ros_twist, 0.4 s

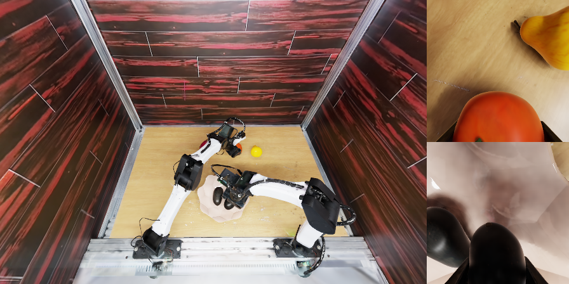R 191 -24 63, 7 14 -99, -52 -84 -16, 48. L 521 -78 35, 31 -55 -78, -86 -50 1, 70. Camera -112 64 897, 63 0 -78, -1 -100 0

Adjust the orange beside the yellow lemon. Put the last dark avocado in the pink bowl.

right_twist: {linear: {x: 0.000, y: 0.000, z: -0.016}, angular: {x: 0.00, y: 0.00, z: 0.00}}
right_gripper: {position: 0.041}
left_twist: {linear: {x: 0.001, y: 0.003, z: -0.001}, angular: {x: 0.00, y: 0.01, z: 0.01}}
left_gripper: {position: 0.064}
